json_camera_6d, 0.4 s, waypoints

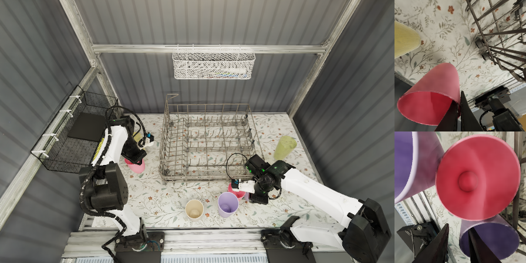R 240 290 780, -14 65 75, 25 -71 66, 34. L -271 144 829, 9 67 74, 82 38 -44, 4. Camera 884, 0 -63 -77
{"right": {"position": [0.240, 0.290, 0.780], "rotation": [-0.960, -0.274, 0.063, 0.246, -0.709, 0.661], "gripper": 0.034}, "left": {"position": [-0.271, 0.144, 0.829], "rotation": [0.572, -0.639, 0.514, 0.815, 0.376, -0.440], "gripper": 0.004}}

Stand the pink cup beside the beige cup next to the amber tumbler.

{"right": {"position": [0.240, 0.290, 0.780], "rotation": [-0.960, -0.274, 0.063, 0.246, -0.710, 0.660], "gripper": 0.034}, "left": {"position": [-0.277, 0.146, 0.896], "rotation": [0.485, -0.672, 0.560, 0.874, 0.360, -0.325], "gripper": 0.000}}
